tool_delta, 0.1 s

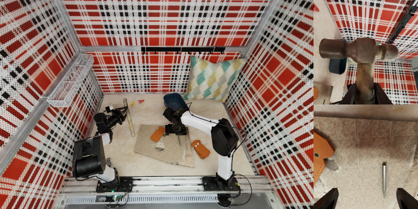R 133 815 418, 1 100 6, 100 -1 0, 82. L -190 664 515, 63 3 78, -2 -100 6, 22. Camera 884, 1 76 64, 100 -1 0

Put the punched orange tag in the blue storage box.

R508446489490521537501 L500500500500500500478
